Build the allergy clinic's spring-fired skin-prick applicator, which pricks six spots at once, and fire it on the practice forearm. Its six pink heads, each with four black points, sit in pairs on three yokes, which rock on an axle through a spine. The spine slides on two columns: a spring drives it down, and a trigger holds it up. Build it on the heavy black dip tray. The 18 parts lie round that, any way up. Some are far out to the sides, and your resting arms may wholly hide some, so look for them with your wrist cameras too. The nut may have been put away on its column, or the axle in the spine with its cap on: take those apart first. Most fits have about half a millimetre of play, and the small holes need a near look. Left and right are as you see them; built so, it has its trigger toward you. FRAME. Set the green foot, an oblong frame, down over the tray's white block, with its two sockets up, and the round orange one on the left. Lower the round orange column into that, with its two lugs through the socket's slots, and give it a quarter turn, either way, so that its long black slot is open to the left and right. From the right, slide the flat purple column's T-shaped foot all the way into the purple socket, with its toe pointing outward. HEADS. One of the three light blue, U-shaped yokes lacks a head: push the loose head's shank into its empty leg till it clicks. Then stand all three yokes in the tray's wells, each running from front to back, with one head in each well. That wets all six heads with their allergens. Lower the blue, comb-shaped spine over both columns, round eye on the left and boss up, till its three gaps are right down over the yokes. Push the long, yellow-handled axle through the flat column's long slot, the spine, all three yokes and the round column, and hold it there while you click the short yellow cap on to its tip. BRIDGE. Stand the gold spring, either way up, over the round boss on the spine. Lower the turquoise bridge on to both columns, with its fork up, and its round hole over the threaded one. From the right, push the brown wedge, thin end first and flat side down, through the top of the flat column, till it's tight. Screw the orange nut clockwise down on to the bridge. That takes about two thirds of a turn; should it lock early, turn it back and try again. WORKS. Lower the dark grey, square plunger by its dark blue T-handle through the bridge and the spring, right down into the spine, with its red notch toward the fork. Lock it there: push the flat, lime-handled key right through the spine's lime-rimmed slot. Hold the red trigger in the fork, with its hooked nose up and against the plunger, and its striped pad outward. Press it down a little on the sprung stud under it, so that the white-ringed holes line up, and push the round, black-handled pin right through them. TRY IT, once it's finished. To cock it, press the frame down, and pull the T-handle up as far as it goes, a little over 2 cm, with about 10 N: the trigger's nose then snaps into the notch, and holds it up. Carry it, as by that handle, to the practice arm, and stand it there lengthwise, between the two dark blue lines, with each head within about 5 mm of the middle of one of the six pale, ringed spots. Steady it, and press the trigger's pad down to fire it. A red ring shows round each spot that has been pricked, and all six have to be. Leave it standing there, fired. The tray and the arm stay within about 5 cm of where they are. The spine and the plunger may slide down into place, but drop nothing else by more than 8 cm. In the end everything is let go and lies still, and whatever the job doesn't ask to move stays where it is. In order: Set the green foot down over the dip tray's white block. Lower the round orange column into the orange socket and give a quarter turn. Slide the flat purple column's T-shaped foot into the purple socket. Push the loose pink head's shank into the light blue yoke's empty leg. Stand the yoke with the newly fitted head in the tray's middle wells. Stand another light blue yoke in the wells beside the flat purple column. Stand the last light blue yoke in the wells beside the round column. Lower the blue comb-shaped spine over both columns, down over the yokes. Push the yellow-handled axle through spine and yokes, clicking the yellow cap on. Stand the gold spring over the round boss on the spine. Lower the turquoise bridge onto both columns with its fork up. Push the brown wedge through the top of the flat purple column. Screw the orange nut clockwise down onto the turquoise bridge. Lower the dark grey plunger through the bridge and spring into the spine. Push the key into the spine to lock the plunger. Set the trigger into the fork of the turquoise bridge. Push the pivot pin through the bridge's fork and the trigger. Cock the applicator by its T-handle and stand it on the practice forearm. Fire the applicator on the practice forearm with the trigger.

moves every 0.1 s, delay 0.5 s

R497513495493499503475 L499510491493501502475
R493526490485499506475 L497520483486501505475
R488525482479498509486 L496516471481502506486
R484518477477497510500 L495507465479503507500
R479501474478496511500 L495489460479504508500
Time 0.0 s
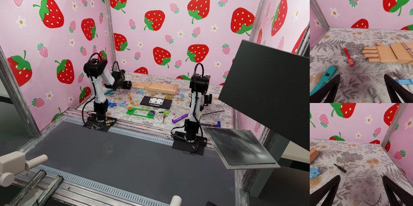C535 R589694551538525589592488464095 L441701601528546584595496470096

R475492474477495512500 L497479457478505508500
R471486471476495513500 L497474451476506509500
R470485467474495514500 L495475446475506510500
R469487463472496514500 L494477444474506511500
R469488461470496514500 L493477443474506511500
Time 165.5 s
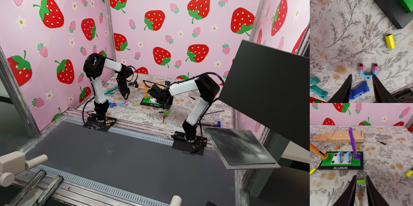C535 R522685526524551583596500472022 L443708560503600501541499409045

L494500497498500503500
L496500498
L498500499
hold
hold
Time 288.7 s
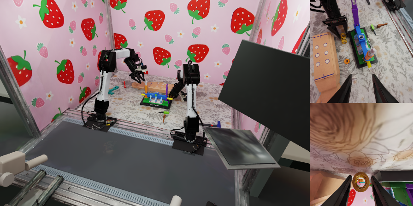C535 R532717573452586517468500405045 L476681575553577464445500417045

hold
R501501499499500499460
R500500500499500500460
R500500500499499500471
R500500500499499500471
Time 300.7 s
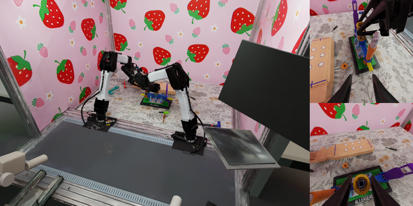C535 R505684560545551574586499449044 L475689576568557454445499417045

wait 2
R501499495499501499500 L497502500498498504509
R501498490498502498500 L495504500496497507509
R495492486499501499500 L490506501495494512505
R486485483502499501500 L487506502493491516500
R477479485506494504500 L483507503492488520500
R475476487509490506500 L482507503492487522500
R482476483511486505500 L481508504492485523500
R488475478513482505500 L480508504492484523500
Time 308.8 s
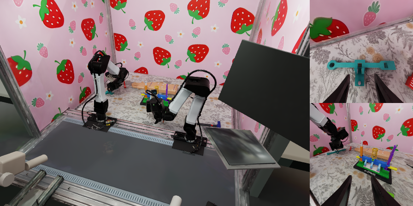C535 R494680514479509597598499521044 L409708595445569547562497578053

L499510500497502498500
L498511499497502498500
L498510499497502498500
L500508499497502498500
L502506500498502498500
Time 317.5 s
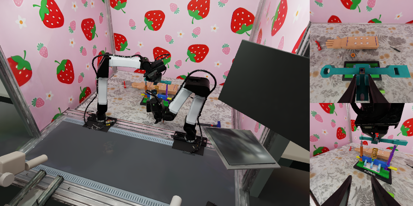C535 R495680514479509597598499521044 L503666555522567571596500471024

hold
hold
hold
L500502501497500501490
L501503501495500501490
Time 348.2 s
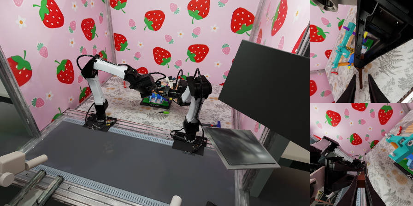C535 R501670527405500531520576562016 L493675524541569560523556420027

R531499483480503503490 L479479508487513522500
R526501485481502503490 L483493503489513520500
R527500488482503504490 L489500503489514519500
R530501491480504506490 L493502505487515518500
R530500492482505506490 L496499507487513515500
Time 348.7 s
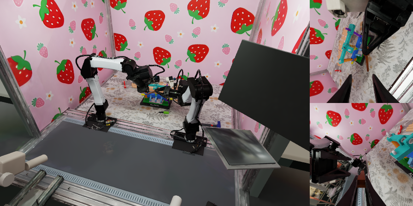C535 R504669525405500531520578559016 L488660522537578551511551415045

R532497497483507507490 L502498510486514512500
R534497502484508507490 L505501512484516510500
R531499504485508507490 L507503511485514508500
R530500509485508507490 L512507514485515506500
R529500514486509508490 L517510515484515504500
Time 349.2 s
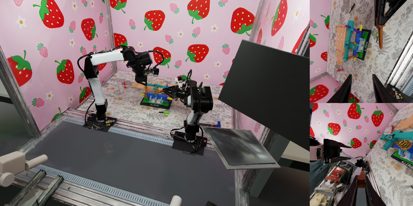C535 R517666521408500540520586547016 L486654528530588537496540409045

R527500516487509508490 L519510515485514502500
R527499522489509508490 L521515517486511501500
R526498526491509508490 L523519515487511500500
R527496529493510507490 L524520517488509500500
R527496533494510507490 L527524517489507500500
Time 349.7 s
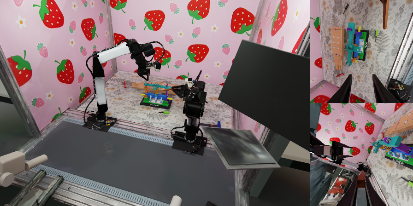C535 R530664523415500553519593532016 L489652538528594521484526405045

R527497537494511507490 L530526515490506499500
R523498535495510506490 L526523510492505499500
R520500536496510505490 L527524506493504499500
R517502536496509505490 L528523503494504500500
R513502530497508504490 L523519500495503500500
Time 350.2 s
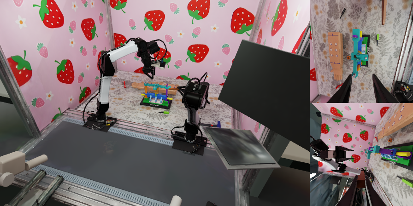C535 R541668531422500563510599512016 L499658551530595506476513404045

R506502525499506502490 L519521497494503503500
R498502519501505501490 L513523494493502505500
R498501517501504500490 L510519493493502504500
R497502515501503500490 L506519491493502505500
R496501512501503500490 L505516490494502505500
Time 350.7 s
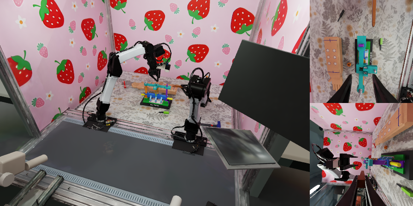C535 R548671542428501570504600503016 L507665555530595500474508404045

R494503512 L506514490494502505500
R496502510 L504513490494502504500
R497503509 L501512490494502504500
R497504507500502501490 L499511489494501504500
R495506506499501501490 L499510490495501504500
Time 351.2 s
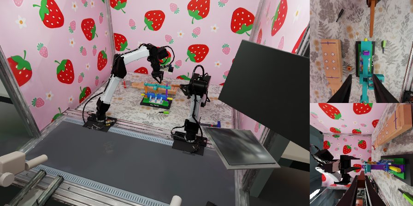C535 R546673546430501571502600501016 L512670558528596498473505404045

R495508505 L499510490495501504500
R496507504498501501490 L499510490495501504500
R499506504 L500509491495501503500
R501505505 L500506494497501502500
R501505505 L500502497
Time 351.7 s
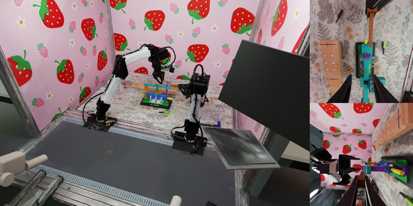C535 R543673547430500571503600503016 L513671558527596497473505404045

R501505504
R501504504
R501503503
R500501503
R500500502
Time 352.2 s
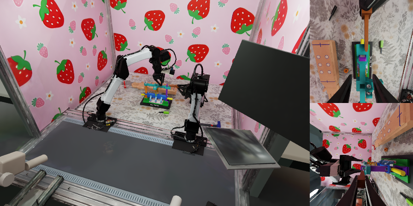C535 R542674547429500571502600502016 L513674555524597493471500404045

hold
hold
hold
R499499501 L503501501
R498499502500501499490 L506503502501500498500
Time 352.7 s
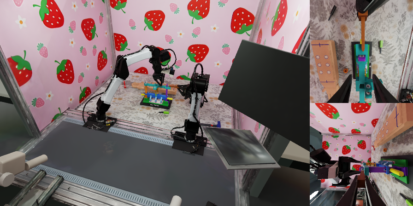C535 R542675548430501572502600500016 L513674555524597492471499404045

R497499502 L507508502
R497499502 L508514502
R498498502 L507517501
R499498501 L507515501
R499498501 L506513500
R500498501 L504510499501499498500
R500498501 L502505499501499498500
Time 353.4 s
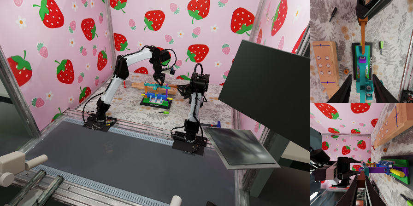C535 R541676549430501572501600500016 L514675555525597493471500404045

R500498501 L502498501501499497500
R499498501 L501492502502499497500
R499498500 L501491501502500497500
R499498500 L500492501502500497500
L500492501502500497500
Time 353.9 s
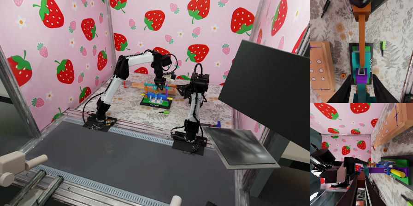C535 R541676549431501572501600500016 L515683554522597491471498404045

R499499500 L500492501
R498499500 L499492501
R498499500 L499493501
R498499500 L499496501
R499499500
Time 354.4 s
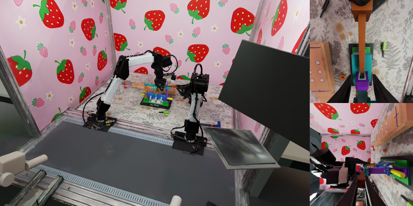C535 R541676549431502572502600500016 L515684554523597491471498404045

R499499500 L499502501
R499499500 L499503500
R499499501 L500502500
R499499501
R498499501
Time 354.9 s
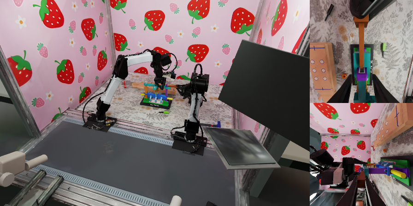C535 R540676549431502572502600500016 L515681554525596493471500404045

R498499502
R496499502
R495499502
R496500502
hold
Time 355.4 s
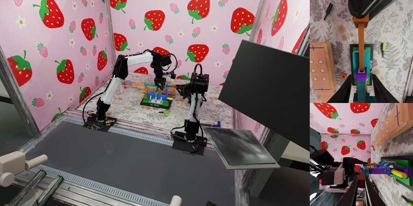C535 R540675549431502572503600500016 L515682554525597492471500404045

hold
hold
L499502500
L499502500
L499502500
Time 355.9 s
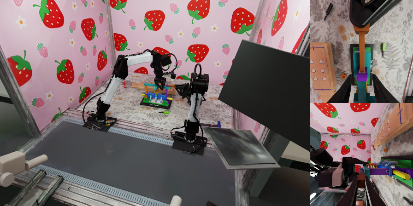C535 R538675550431502572503600500016 L515682554525597493471500404045

L499502500
L499502500
L499502500
L499502500
L499502500
L499502499
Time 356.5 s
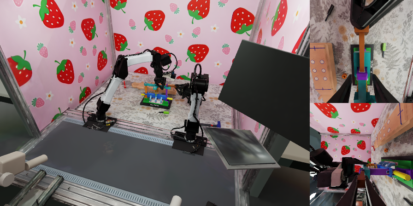C535 R538675550431502572503600500016 L515681554525596493471500404045

L499502499
L499502499
L499502500
L499502500
L499502500
L499502499
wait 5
L501500500500500500460
L501500500500500500460
L500500500500500500476
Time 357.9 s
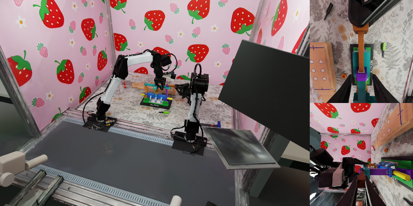C535 R538675550431502572503600500016 L515682554525597493471500404045

L500500500499500500487
L500500500499500500487
L500500499499500500487
hold
hold
hold
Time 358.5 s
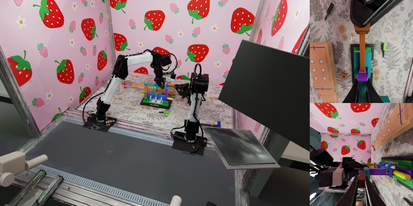C535 R538675550431502572503600500016 L515682555525597493472500404014

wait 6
R499500502
R498499504500502500490
R494500505
R491500505
R490501505500501501490
R489501504
R490500502500499501490 L507497498500501497490
R490500499500498500490 L514496497500502495490
R490500497500496500490 L520493496500502492490
R487500495500494500490 L526492494500503489490
R487500495500494500490 L526492494500503489490
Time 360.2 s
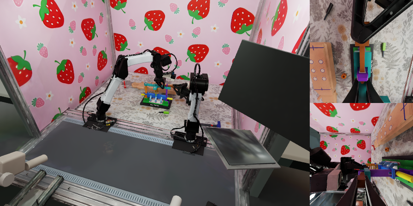C535 R534676551430501572502600500016 L515682554525597492472500404014

R487500495500494500490 L526492494500503489490
R491500497500496500490 L520493495501503491490
R493500498500497500490 L516495496501502493490
R495500498 L513496497501502494490
R495500498 L513496497501502494490
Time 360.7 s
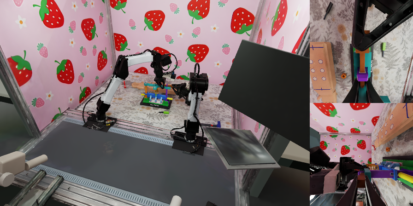C535 R533676552431501572502600500016 L515682555524597492472499404014

R496500499500498500490 L510497497501501496490
R498500499 L507497498501501497490
R499500500500499500490 L504498499
R500500500500500500490 L502499500501500499490
R501500500 L500500500
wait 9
R500499501500500500514 L500497502500500501514
R501499501500500500514 L500494503499500501514
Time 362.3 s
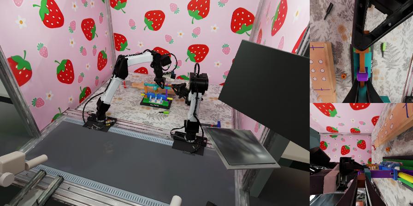C535 R533676552431501572502600500016 L515682554525597492472499404014

R501499501500500500512 L500493503499500501512
L499496503
R500502499 L497502501
R500502499 L497504501
R500502499 L498504501
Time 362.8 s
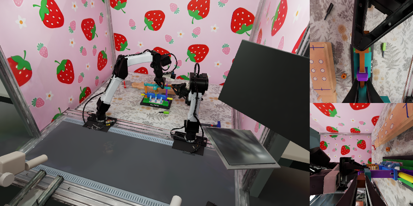C535 R533675552431501572502600500028 L515681555525596492472500404026

R500502499 L499503501
L499502501
hold
hold
hold
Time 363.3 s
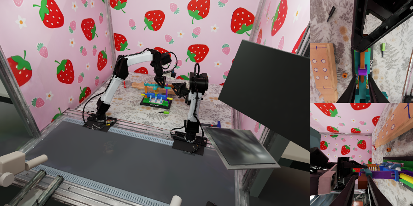C535 R533675552431501572502600500029 L516680555526596492472500404026

hold
hold
L498497500
L496494499
L493486499501501499500
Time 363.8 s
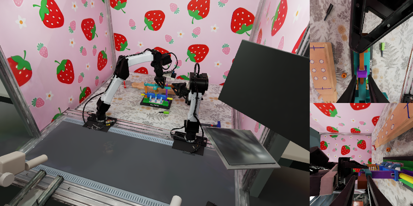C535 R533675552431501572502600500029 L515680554524597491471498404026

L491477500501501498500
L490467506503501495500
L489461511504501493500
L490460523505501490531
L491458533507501488531
L489466539507500489516
L486480539505500492500
L487495531502500496500
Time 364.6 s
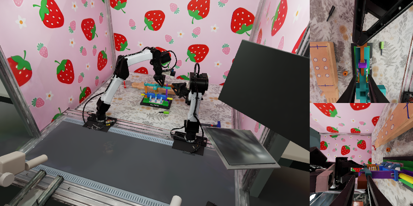C535 R533675552431501572502600500029 L514675556526596492471500404026

L484507529499500499500
L482514528497499500500
L480516528496498501500
L481519530497496500500
L483523530497495499500
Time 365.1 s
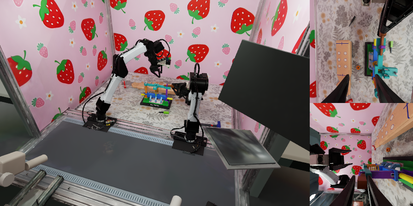C535 R533675552431501572502600500029 L509663571538592500474511404057

L486525531497495497500
L491523534500493494500
L496522536502492491500
L498522536504492490500
L500521530505490489500
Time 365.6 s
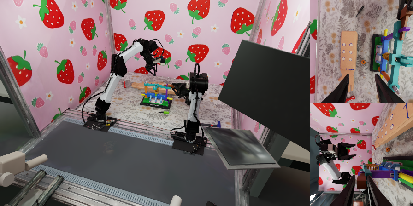C535 R533676552431501572502600500029 L499669585537593498480506402057

L501520525506489487500
L502514519506489488500
L505509510507490488500
L507509503507490488500
L507509497505491489500
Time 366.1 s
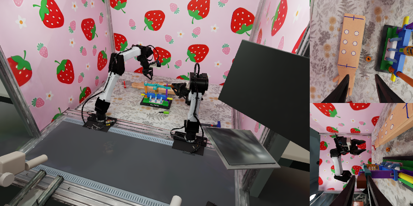C535 R533676552431501572502600500029 L493685597539592498491501400057

L509507494505492490500
L511505493505493491500
L510502490505494492500
L511496493505495493500
L510492495505497494500
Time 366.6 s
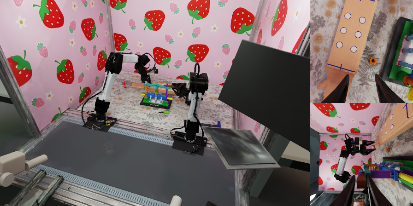C535 R533676552431501572502600500029 L490700596543590500502499400057

L508491496504498495500
L505492494504498496500
L505492493503499496500
L505492493503499497500
L505491495503499497500
